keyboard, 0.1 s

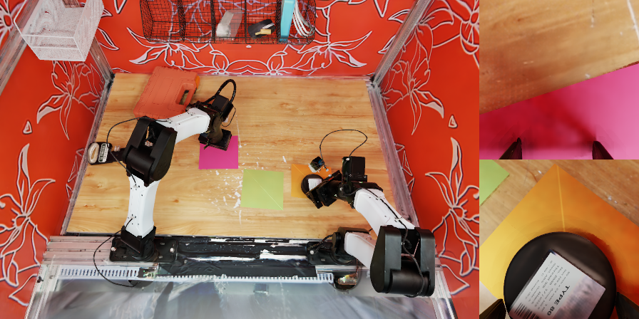R 276 913 390, -30 86 42, 81 0 59, 84. L -76 920 574, 6 97 22, 95 1 -32, 57. Camera 937, 1 88 48, 100 -1 0

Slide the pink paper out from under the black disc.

R> x23 L> d13 w9 q1 x1
